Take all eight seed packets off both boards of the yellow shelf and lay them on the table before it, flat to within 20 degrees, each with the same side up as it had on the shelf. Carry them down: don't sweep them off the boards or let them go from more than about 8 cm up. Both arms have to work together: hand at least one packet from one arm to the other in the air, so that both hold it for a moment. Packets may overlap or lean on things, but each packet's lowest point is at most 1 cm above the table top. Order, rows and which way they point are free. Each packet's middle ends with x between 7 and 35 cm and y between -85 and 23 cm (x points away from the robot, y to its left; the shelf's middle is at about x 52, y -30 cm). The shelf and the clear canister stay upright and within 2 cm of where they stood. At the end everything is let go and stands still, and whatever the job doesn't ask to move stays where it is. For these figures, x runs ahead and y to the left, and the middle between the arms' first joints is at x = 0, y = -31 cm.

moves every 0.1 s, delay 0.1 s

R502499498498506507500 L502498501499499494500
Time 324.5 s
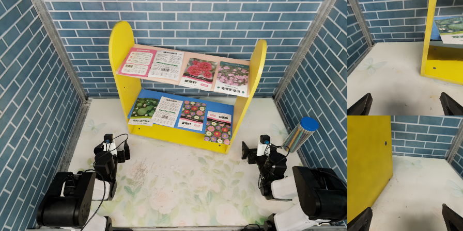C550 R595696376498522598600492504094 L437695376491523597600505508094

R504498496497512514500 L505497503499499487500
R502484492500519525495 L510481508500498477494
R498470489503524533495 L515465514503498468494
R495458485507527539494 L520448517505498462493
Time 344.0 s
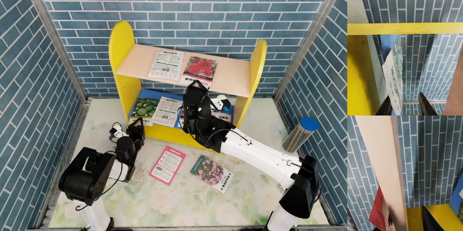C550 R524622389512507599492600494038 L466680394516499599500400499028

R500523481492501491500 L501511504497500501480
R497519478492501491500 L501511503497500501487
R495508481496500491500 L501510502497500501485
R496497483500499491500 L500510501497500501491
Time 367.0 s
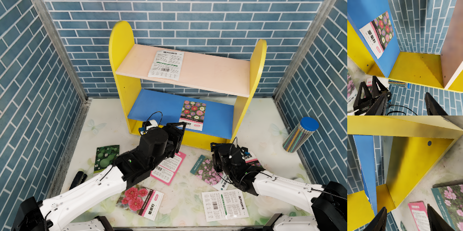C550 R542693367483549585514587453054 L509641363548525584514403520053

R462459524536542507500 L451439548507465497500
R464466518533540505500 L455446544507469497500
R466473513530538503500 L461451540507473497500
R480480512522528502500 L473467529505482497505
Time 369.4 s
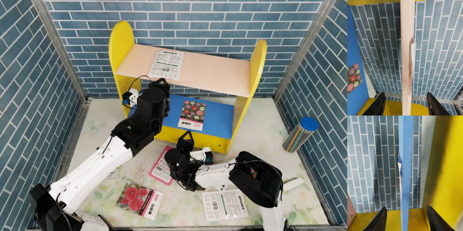C550 R520685377526511596500599489054 L493618384512514598502401513057

hold
R501499512500498501500 L503501513
R503498524500497501500 L504500527500502500500
R506500537501497501496 L506503543500502500492
R509501545501498501500 L511510554499503501492
R506504538501497501489 L514517548498503502487
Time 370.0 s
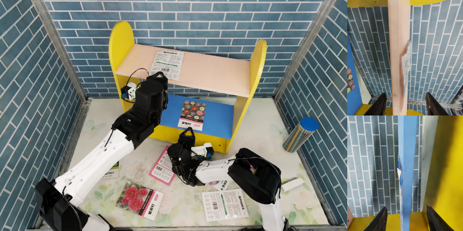C550 R523686386527511596500599489051 L492616394510512599500401512050

R503504529501497502491 L514518538499503502492
R499506516502497502490 L511516522500503501490
R497507509502497503495 L508513514501503500494
R496512504502498502500 L507516509
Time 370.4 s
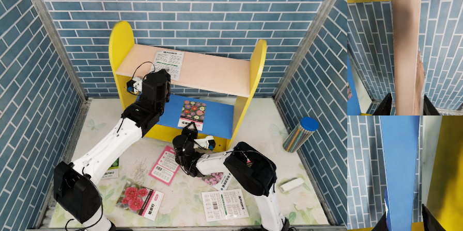C550 R526688394527510596498599490038 L494620403511512599500401512037

R497519502 L506525507
R498523499 L506534505497501503500
R499528496497498496500 L505533502496501504500
R498527488495498494500 L503529494495501504500
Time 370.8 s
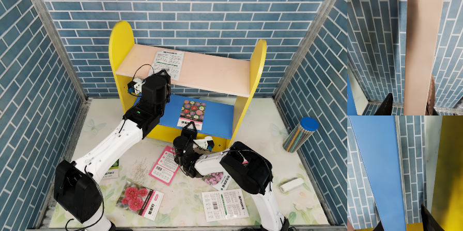C550 R525688394528507596492600495038 L494622404511508599497400508037

R498526481494498493500 L501528487494501505500
R497526475493498492500 L500528482492501506500
R496527469492498491500 L499528481492501506500
R495523467492498491500 L501529480492501506500
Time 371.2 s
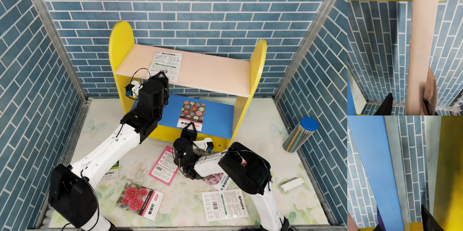C550 R524688392528505596490599497038 L492622400511506599497400507037

R495519468492497490500 L501529479492501506500
R497509472495498490500 L501526480492500507500
R498498476498498490500 L501522481492500507500
R500492482501498490493 L502511484496500506500
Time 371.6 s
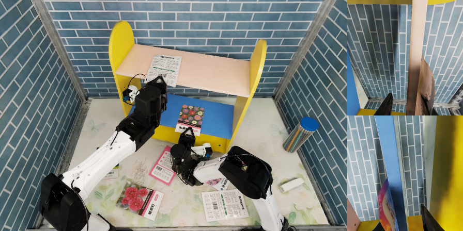C550 R522688385527506596494600496038 L491622393511507599497400507037

R500488487502498491493 L502500486500501505500
R501486492503498493477 L502495490503501504494
R501485494503499496480 L502492493505501503494
R502487495501499497478 L504495497504501503477
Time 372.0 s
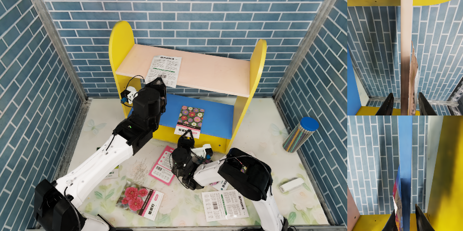C550 R522685383526501596500600499013 L490618390511504599499400504032

R501491495500499497487 L505498499503501503480
R502493495499499496500 L506500500501501503477
R502492495499499497500 L506500500499501503487
R502483493499499497500 L506500500499501503495
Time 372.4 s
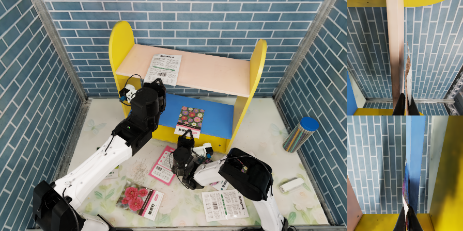C550 R522684383526501596501600499004 L490616390511501599499400501004

R501475491 L506499500498501503500
R500468488501499498497 L505493498498501503500
R499464485 L505488496498500503496
R500472487 L505482493499501503496
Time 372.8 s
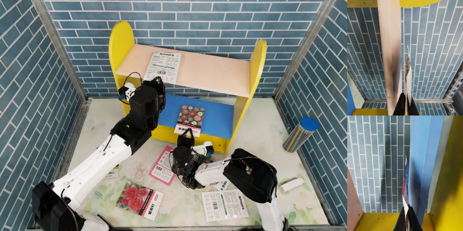C550 R521678381526501597503600499004 L489611389511500599499400500004

R501480491502499501497 L505481491500501502496
R502487494 L505491494499501503496
R503489495 L505500496498501504496
R503489495 L504505498497501504496
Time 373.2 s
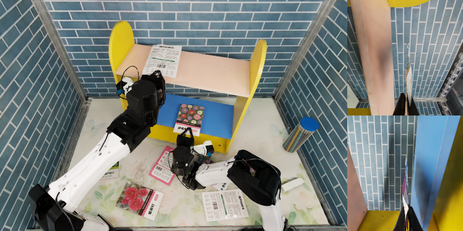C550 R521676380526500597504600499004 L490605387511498599498400498004

R503489495 L504505498498501503496
R502489496 L504503498498501503496
R501491497 L505503498499501503496
R500495498 L504502498
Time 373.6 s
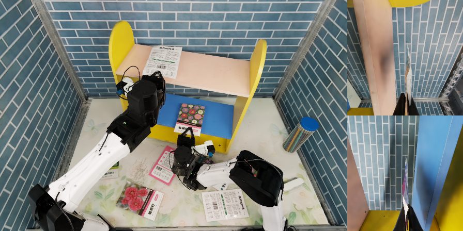C550 R521673379525499597502600500004 L490606387511499599500400499004

L503501499
hold
hold
hold
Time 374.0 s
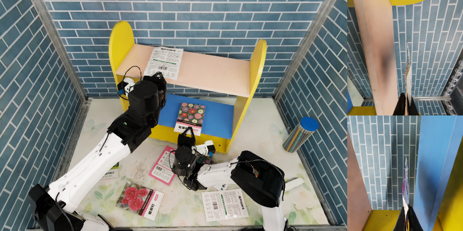C550 R521673379525499597502600501004 L491607387512500599501400500004

hold
L496500492501502499496
L491500485501503499496
L478505466503506499496
L467509452504508499496
L461517442506509499496
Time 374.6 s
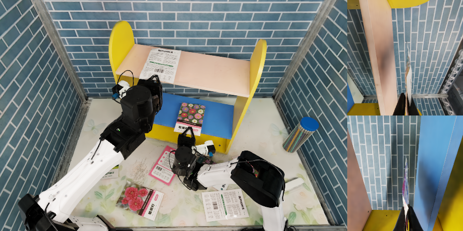C550 R521673379525499597502600501004 L483608374516497599500400497004

L457517440508509499496
L461532446506509499496
L466546452503509500496
L476566469495509502496
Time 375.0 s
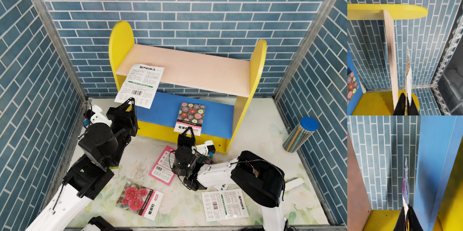C550 R521673379525499597502600501004 L467614356520489597498401490004

L485580482488509503496
L493589496481508504496
L499599504475509505496
L501600506473508505496
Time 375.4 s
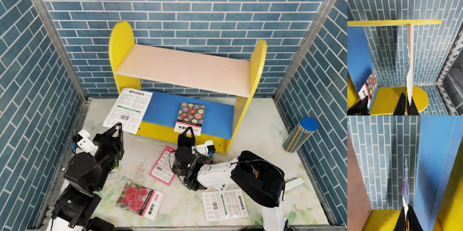C550 R521673379525499597502600501004 L459636351523501597502400501004

L500598505473508505496
R499501501 L501595503474508505496
R498501501500499500497 L499594503474507506496
R494500497499492500497 L498592502475507506496
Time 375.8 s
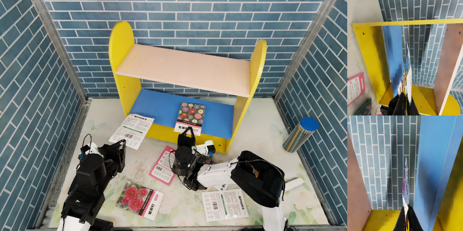C550 R521673379525499597502600501004 L457663353525527593509404526004

R490499493499485500497 L496590501476506506496
R487495480498472500497 L496575498481504504496
R483489470498462502497 L498559498487503503496
R482487459497454502497 L499536500495502501496
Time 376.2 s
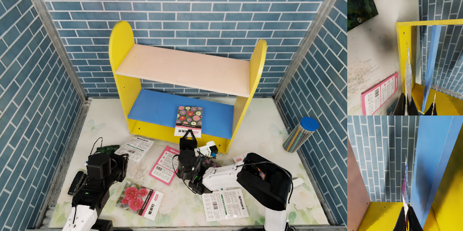C550 R521673373506502600505600498004 L456689352525551582516414549004

R480487454497451502497 L499522501
R481492448497449501497 L499516502502501499514
R483495444497449500497 L500516502502501499508
R488496447498454501497 L498524499500501499528
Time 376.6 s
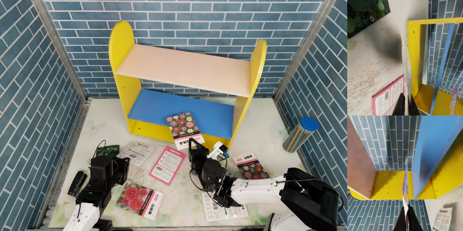C550 R520669357460504592504600498004 L455694353526552582517414549014

R493495451500460502497 L497532495499500499520
R496497467500472502497 L496543490495500500527
R498499479500482501497 L497549486491500501516
R496499491500490501497 L498535490493500501509
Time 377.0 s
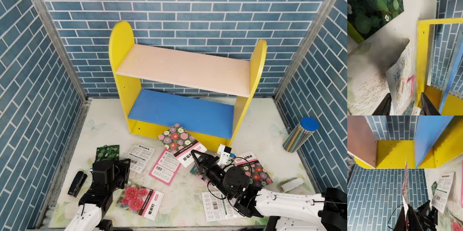C550 R521667346434502576502600499004 L455705350525557578518418554048

R497500496500495501497 L498519495
R498499499500497501497 L498507498
L499503499
L498506497
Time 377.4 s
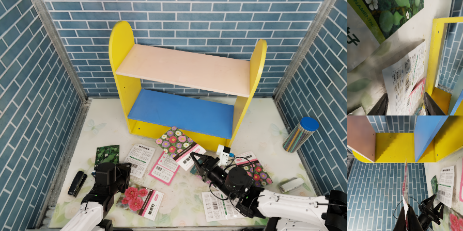C550 R520667345431502573503600499004 L455709349525560576519420557049

L498506497
L498507497
L499505498
L500503498
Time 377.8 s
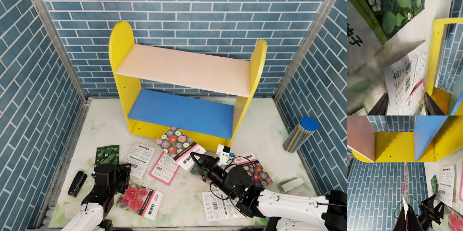C550 R520667345431502572502600499004 L454710349524560576519420557049

L500502499
hold
hold
hold
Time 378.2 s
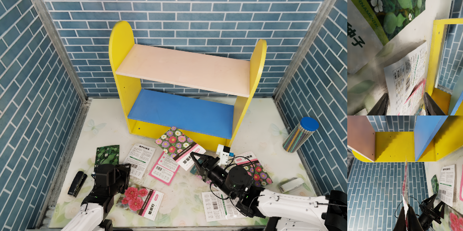C550 R520667345431502572502600499004 L454711349524560576518420557049

hold
hold
hold
hold
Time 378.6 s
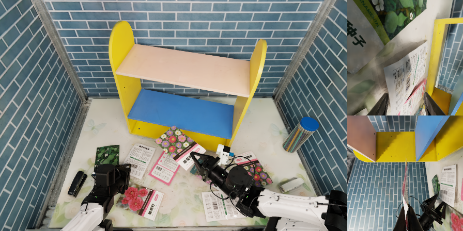C550 R520666345431501572501600500004 L454711349525560576518420557049

hold
L499506492496500501500
L498511485491501501500
L496512475488501502500
L494511469485501502500
L500484478497502499500
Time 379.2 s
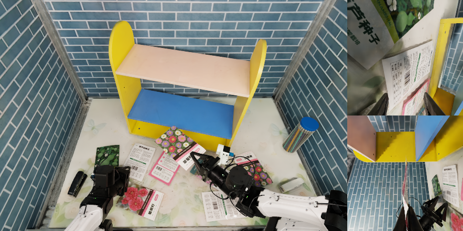C550 R520667345431501572501600499004 L453712344524564573519423561049

L506459489508503496500
L520430502525507490506
L532414510536511486506
L547418501534517484509
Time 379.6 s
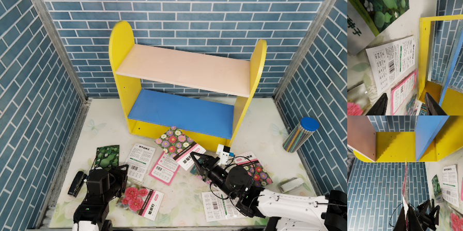C550 R520667345431501572501600499004 L456695344531544584516410541054

L559420493531522483507
L564423483528524482510
L562424480527523480507
L552432485522517482508
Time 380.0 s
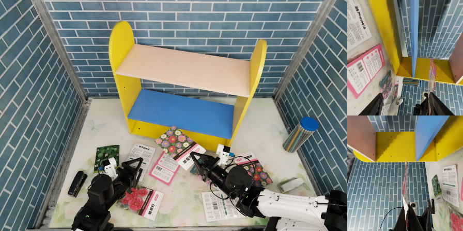C550 R520667345431501572501600499004 L478676338561515578510401512066

L542440492518512484505
L530458507511505489500
L522463517509500491500
L520465523508498491500
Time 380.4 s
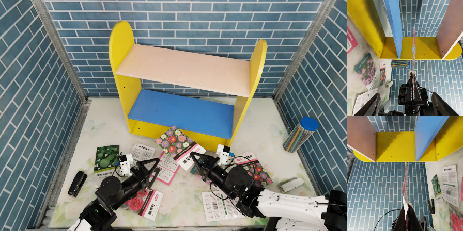C550 R520667345431501572501600499004 L491671337572507569505400505070

L521466524509498491500
L522467523508498492500
L521469523507498493500
L518470519507499493489
